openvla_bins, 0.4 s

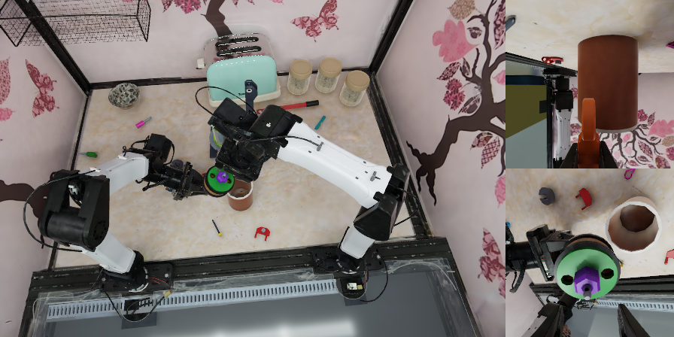R -58 7 738, -39 35 85, 87 45 21, 47. L -130 61 872, 90 32 30, 16 -88 45, 14. Camera 915, -1 -45 -89

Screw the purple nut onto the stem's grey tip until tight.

128 128 128 128 128 128 126 128 128 128 128 128 128 0
